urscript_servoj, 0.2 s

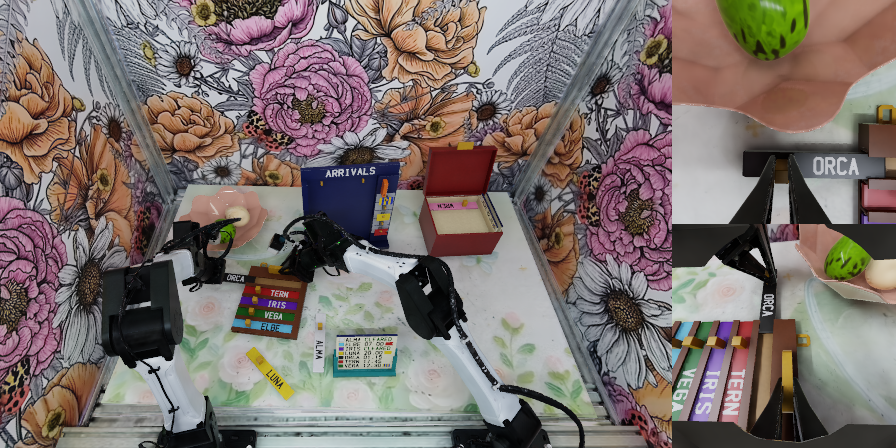R joints 41 149 121 -19 -32 -29, 423 180 34, 9 77 -63, 99 -12 0, 10. L joints 12 107 62 -18 8 16, 414 367 28, 46 -5 -89, -12 -99 -1, 11. Camera -140 58 887, 65 -2 -76, -1 -100 2
servoj([0.7160, 2.6065, 2.1045, -0.3269, -0.5557, -0.5121]) # right
rq_move(227) # right
servoj([0.2109, 1.8743, 1.0738, -0.3111, 0.1445, 0.2860]) # left
rq_move(223) # left

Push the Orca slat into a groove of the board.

servoj([0.7162, 2.6154, 2.1285, -0.3627, -0.5474, -0.5082]) # right
rq_move(255) # right
servoj([0.2072, 1.8657, 1.0611, -0.3057, 0.1410, 0.2812]) # left
rq_move(188) # left
